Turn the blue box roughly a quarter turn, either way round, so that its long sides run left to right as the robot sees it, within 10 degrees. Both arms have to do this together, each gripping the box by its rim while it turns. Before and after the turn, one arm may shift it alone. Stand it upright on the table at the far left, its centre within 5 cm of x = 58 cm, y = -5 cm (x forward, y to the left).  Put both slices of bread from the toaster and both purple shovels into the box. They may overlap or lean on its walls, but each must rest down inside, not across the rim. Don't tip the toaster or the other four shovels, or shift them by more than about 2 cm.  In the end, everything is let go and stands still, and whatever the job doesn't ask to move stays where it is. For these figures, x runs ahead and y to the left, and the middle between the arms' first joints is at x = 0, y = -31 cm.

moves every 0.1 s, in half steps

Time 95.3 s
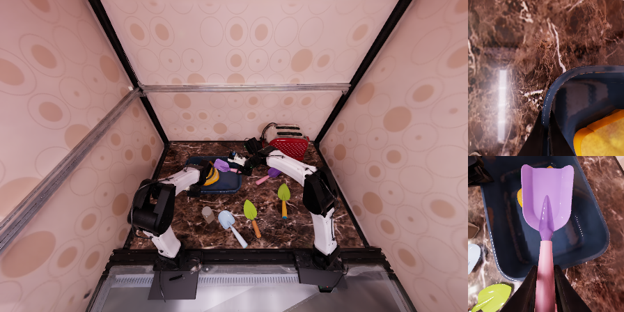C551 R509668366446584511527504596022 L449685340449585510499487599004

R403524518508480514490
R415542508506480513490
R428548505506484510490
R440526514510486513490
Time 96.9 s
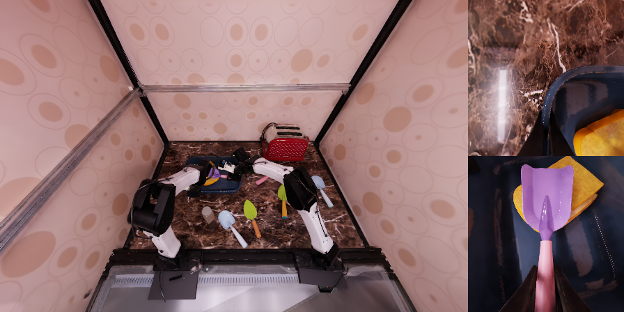C551 R496685366443582508519504598022 L449685340449585510499487599004

R476506503504494507490
R476504503504494507490
R476500503505494509490
R478498502504494507490
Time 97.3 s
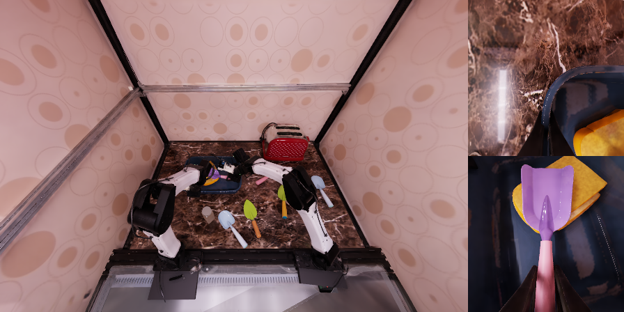C551 R495686366442581508518504598022 L449685340449585510499487599004

R482494502504496507490
R489494502
R493494504
R498496504
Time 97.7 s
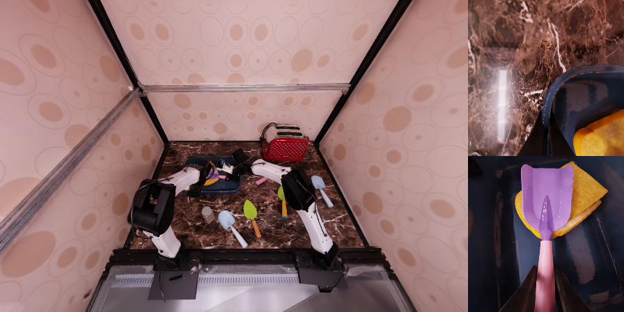C551 R493686366440580508517503599022 L449685340449585510499487599004

R499496503
hold
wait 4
R503500501499500498529
R503500501499500498529
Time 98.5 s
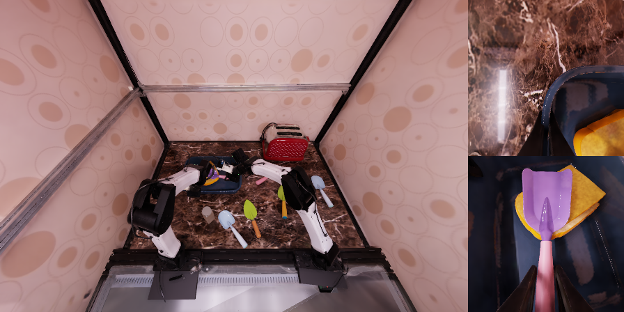C551 R493685366439579509517502599037 L449685340449585510499487599004

R503502501499500498524
R507510496
R509512495
R509512495
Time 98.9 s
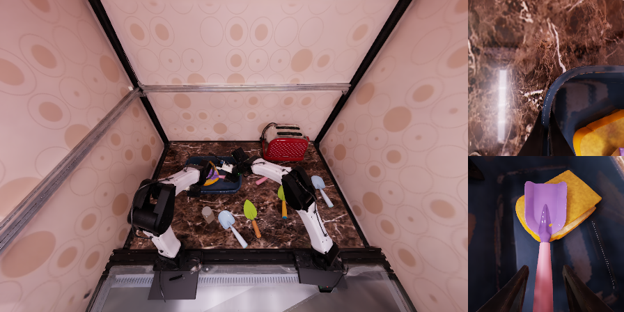C551 R492684367439579509516502599050 L449685340449585510499487599004

R507510496
R514480496
R520450497
R535414499497512499500
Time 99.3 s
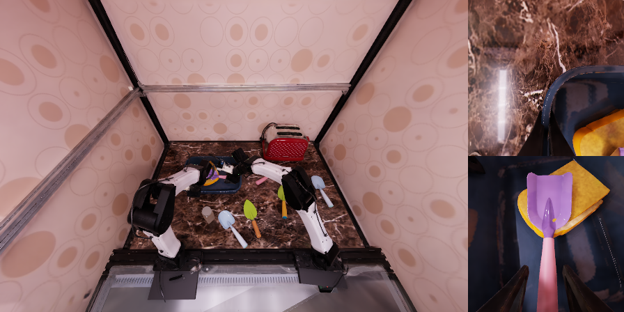C551 R494685365442581506516505599050 L449685340449585510499487599004

R543376504501522502500
R551368511503538505500
R558382514505550504500
R560426510501558502500
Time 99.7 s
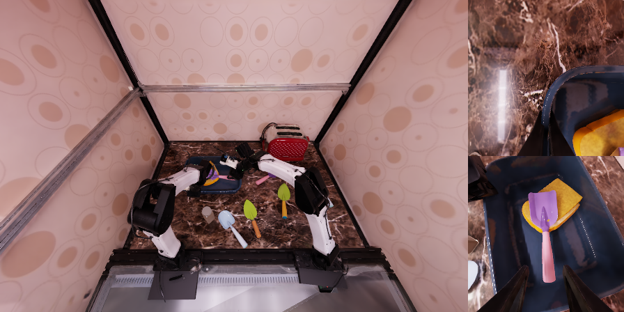C551 R500671364442581513529505595050 L449685340449585510499487599004

R555458513499562498500
R553470517499564498500
R549464522501566502500
R548454524505566504500
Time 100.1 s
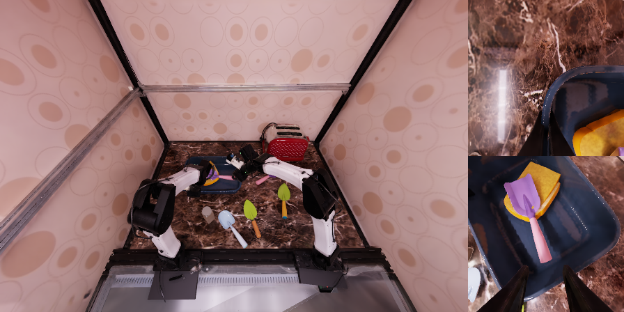C551 R509672364452585523554509583050 L449685340449585510499487599004

R545448524508566505500
R543448520508566505500
R543452516508566505500
R543456513508564505500
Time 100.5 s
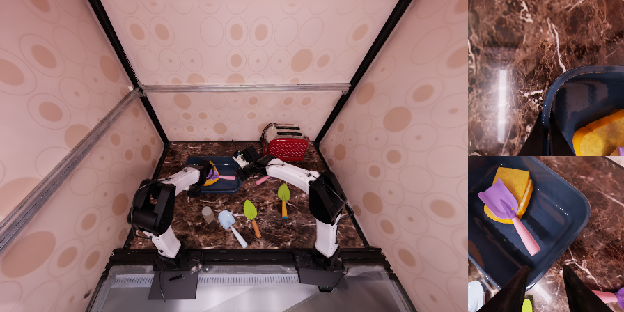C551 R516671365461586534576509565050 L449685340449585510499487599004

R545456512508564505500
R548456513508566502500
R550458509508566502500
R553462505506566501500
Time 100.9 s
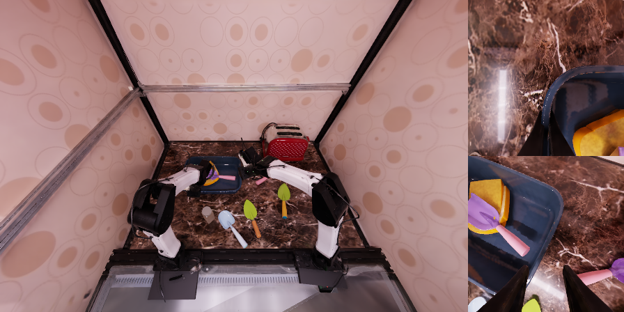C551 R522669365473586542591508542050 L449685340449585510499487599004

R554464504506566501500
R556466503504566500500
R556464503504566500500
R553462505507566500500
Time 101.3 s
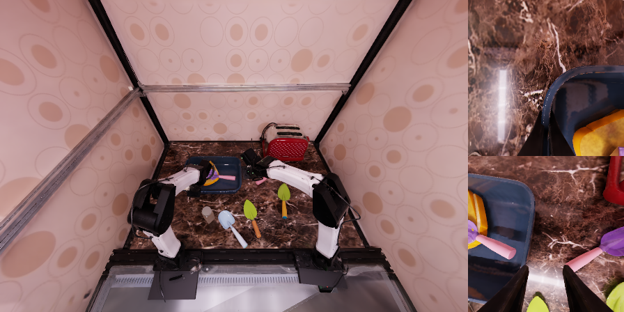C551 R530670364487588545599507514050 L449685340449585510499487599004

R549462507509566499500
R549470507508566497500
R550478504505566497500
R552492503504566495500
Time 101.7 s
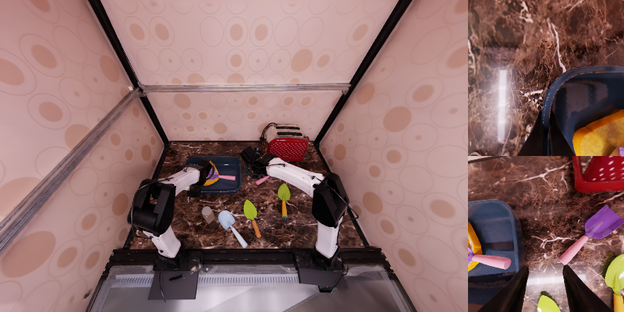C551 R536667364499588547599508486050 L449685340449585510499487599004

R552502501501566494500
R554504500500566493500
R553502502502566492500
R556502503502566492500
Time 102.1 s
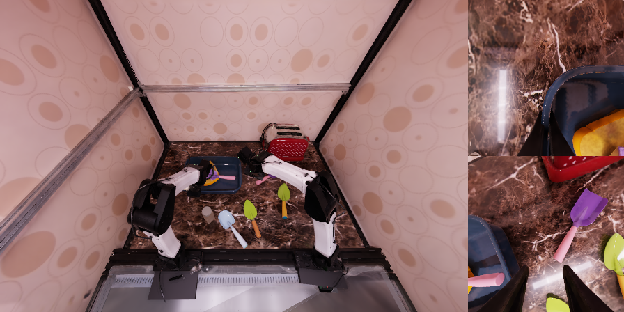C551 R540670363512590542591506459050 L449685340449585510499487599004

R559504501504566491500
R558506499503562489500
R557504500503558489500
R553502502503550489500
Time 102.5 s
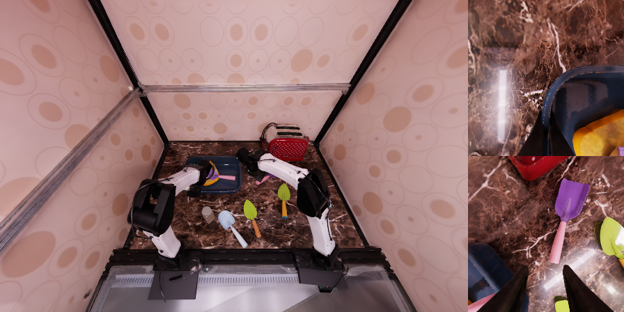C551 R543674362523591534577504437050 L449685340449585510499487599004

R545494500505536490500
R540492501505530490500
R539492502505530490500
R539496506504532488500
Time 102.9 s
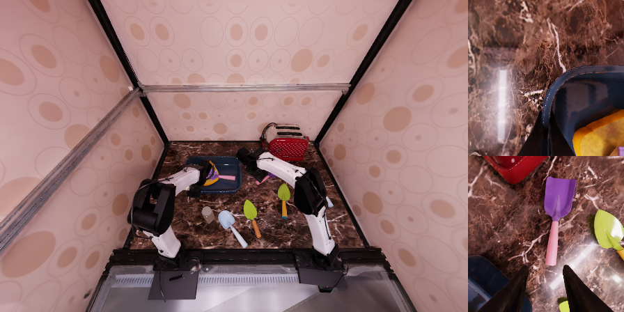C551 R546675361527591530568503427050 L449685340449585510499487599004

R541502505504532488500
R539498502504526488500
R535492499504520488500
R530486503505512490500
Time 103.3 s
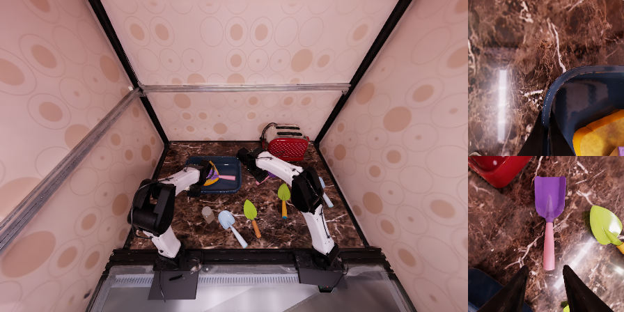C551 R547677360531592526561502421050 L449685340449585510499487599004

R526484505505508490500
R525486506505506490500
R525486506505506490500
R522486505505506490500
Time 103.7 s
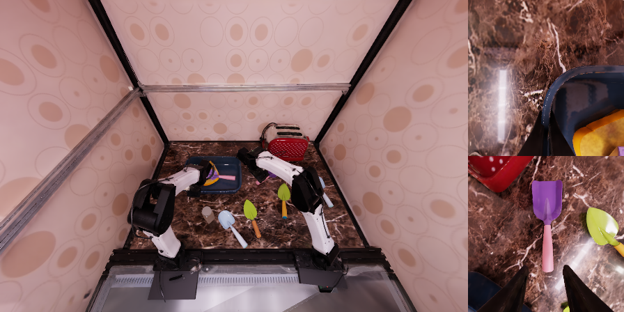C551 R549676361533591526559502419050 L449685340449585510499487599004

R515490505505504492500
R509494504
R503498501
hold
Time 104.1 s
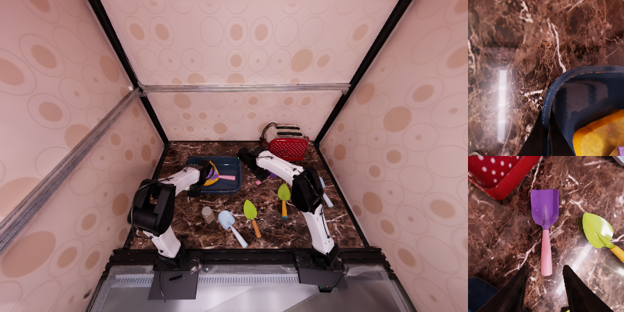C551 R551675361536589527558501418050 L449685340449585510499487599004

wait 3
R506518506
R514534510
R524554516
R527564516498496501500
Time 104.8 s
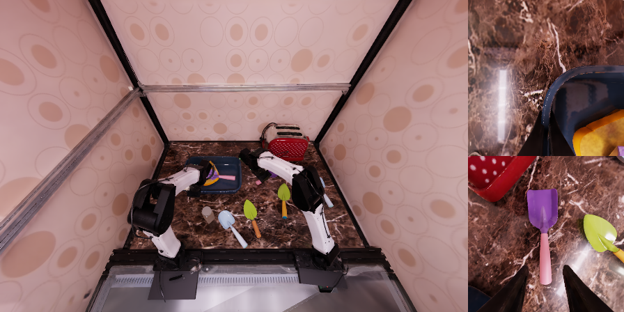C551 R554679362537589526556501417050 L449685340449585510499487599004

R522560520
R508542516501494502500
R501536516502494503500
R501534513501494502500
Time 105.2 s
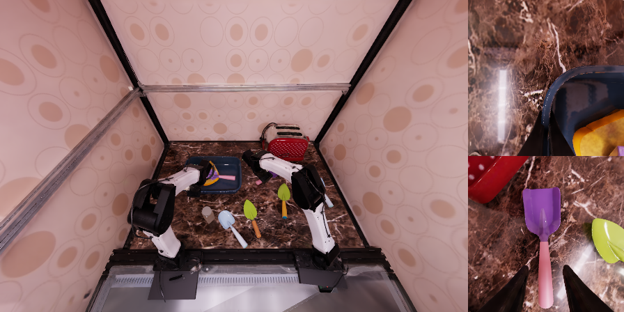C551 R556684364537589527557502418050 L449685340449585510499487599004

R505536509500494500500
R509536506
R509532506
R509528506
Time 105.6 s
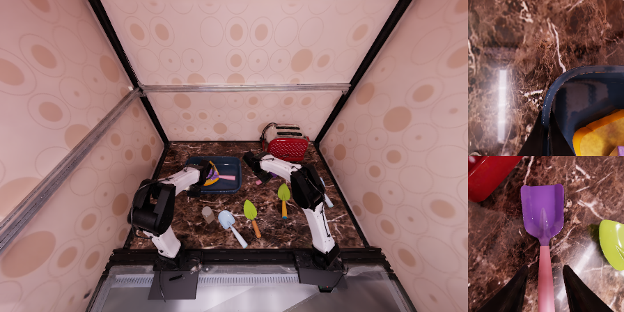C551 R557688365536589527557502418050 L449685340449585510499487599004

R509528506
R508530505
R507526503
R503520501
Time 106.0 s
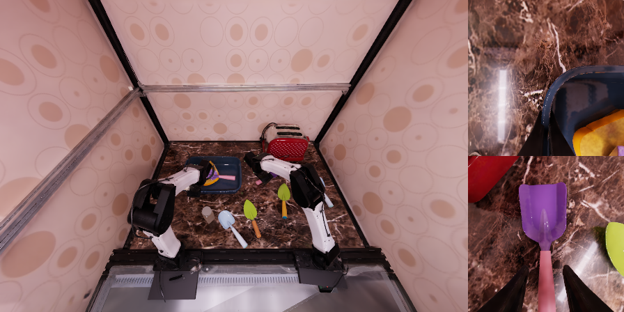C551 R558690366536589527557502418050 L449685340449585510499487599004

R502514499
R502512499
R502512499
R503512498
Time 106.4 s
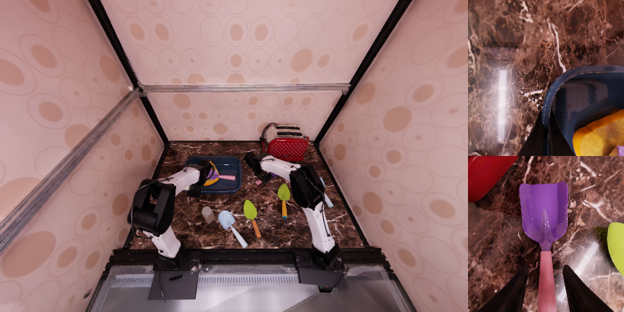C551 R558691366536589528558502418050 L449685340449585510499487599004

R502512496
R502508499
hold
hold
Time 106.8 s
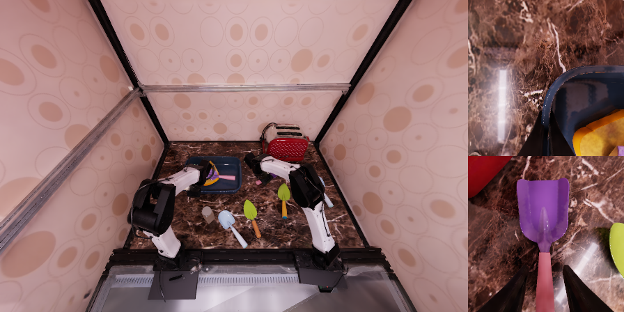C551 R559692366536589527559501419050 L449685340449585510499487599004

hold
hold
R500498500501500502460
R500498500501500502460
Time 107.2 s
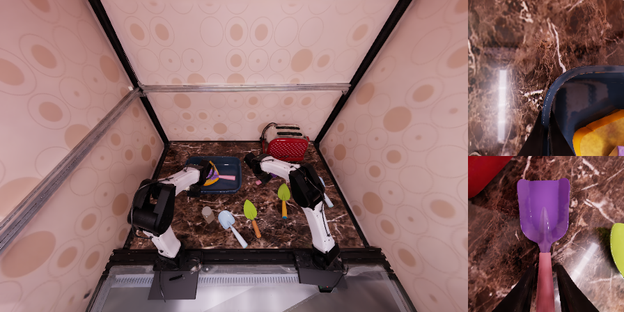C551 R559692366536589528559501419026 L449685340449585510499487599004

R500498500500500500469
R499498498498500501481
R499498498498500501481
R499498498498500501481
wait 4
R498468489
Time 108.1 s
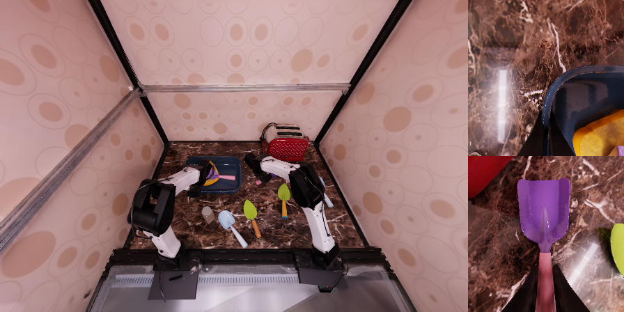C551 R559692366536589527559501419020 L449685340449585510499487599004

R496440482
R486398473501492502490
R473360475508484505490
R457356484513468506490
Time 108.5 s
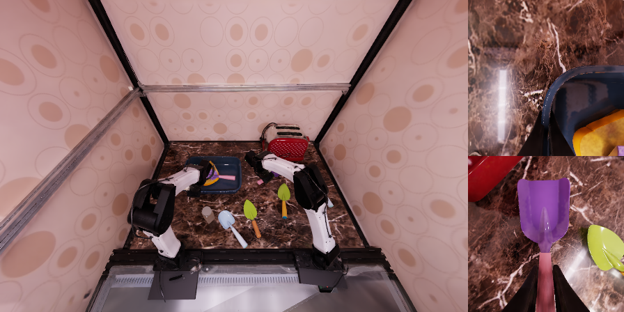C551 R559682363536590526561498421020 L449685340449585510499487599004

R442378489514454508490
R440418497512446504490
R441448504510444501490
R441468511511442503490
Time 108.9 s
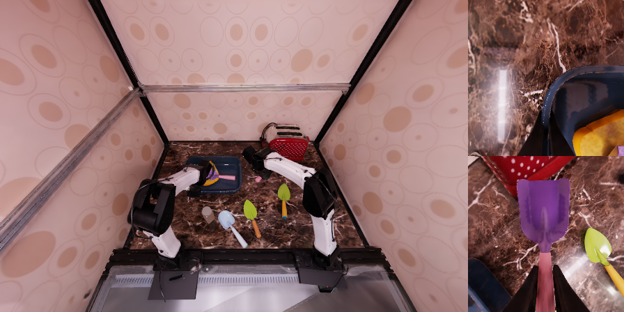C551 R552671363527589536578501438020 L449685340449585510499487599004

R436470514512442504490
R430468520514440508490
R426462525516438511490
R424462526519438512490
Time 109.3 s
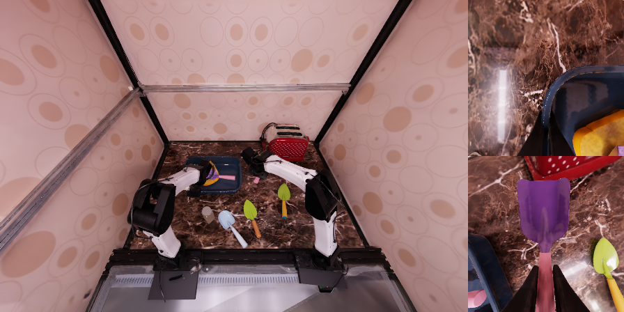C551 R546672364517589542592500461020 L449685340449585510499487599004

R423462524519438512490
R420462526520438513490
R417460526518436514490
R416458524519436516490
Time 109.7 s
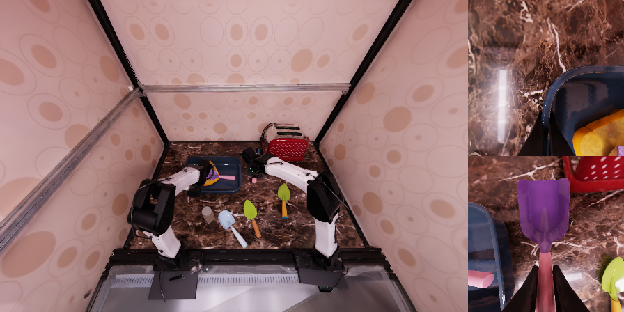C551 R538672367503589546599502488020 L449685340449585510499487599004

R414456525519436516490
R416454524522436517490
R414452525522436517490
R416454524522436517490
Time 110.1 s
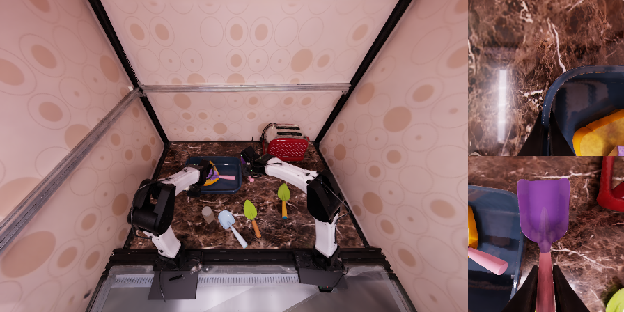C551 R530672370487588546598505517020 L449685340449585510499487599004

R417454526520438518490
R418456527520438518490
R416458528519438516490
R417460533519438516490
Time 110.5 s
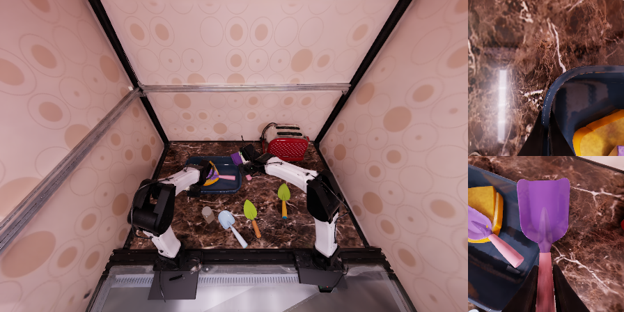C551 R521670371472586543589507545020 L449685340449585510499487599004

R417466533519438516490
R418470527518436517490
R417470526517436516490
R416468524518436517490
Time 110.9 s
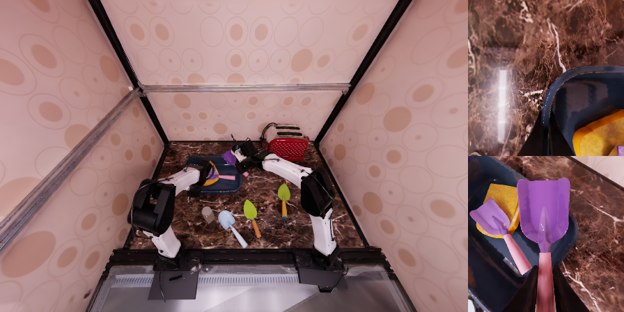C551 R512669375459584536573507568020 L449685340449585510499487599004

R418468520517436516490
R424476514514436515490
R426480513513434513490
R429490511513434513490
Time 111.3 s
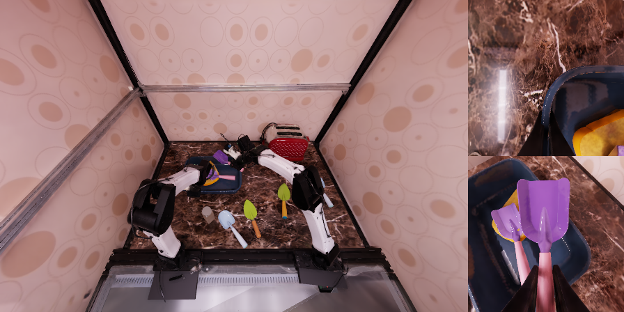C551 R502668379447581526551506586020 L449685340449585510499487599004

R431498507510434513490
R437522504509436511490
R443536503507442512490
R455536495505454511490
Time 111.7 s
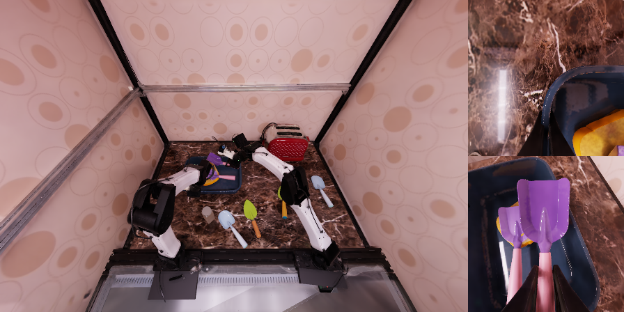C551 R494674382441580514527503596020 L449685340449585510499487599004

R470534493504468510490
R476522496505478511490
R477510500506486513490
R477512505505490516490
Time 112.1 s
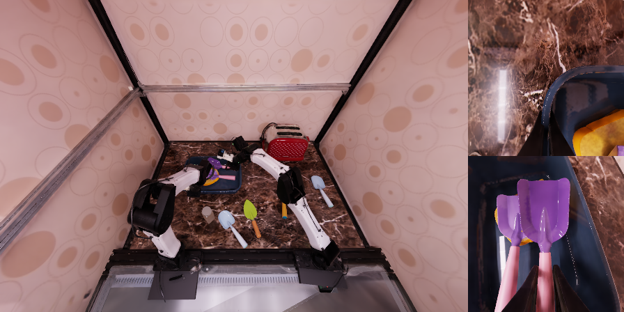C551 R494679381441580508518503598020 L449685340449585510499487599004

R477518505504492514490
R478518506504492514490
R476510508504492514490
R476510508504494514490
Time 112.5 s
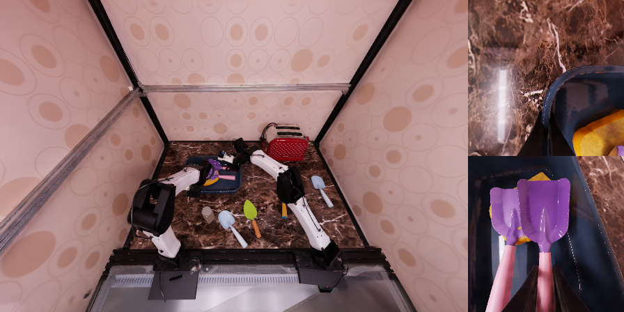C551 R494683381441580508517503598020 L449685340449585510499487599004

R477512505503494512490
R477510505503494512490
R479506504503494512490
R478502502503494512490
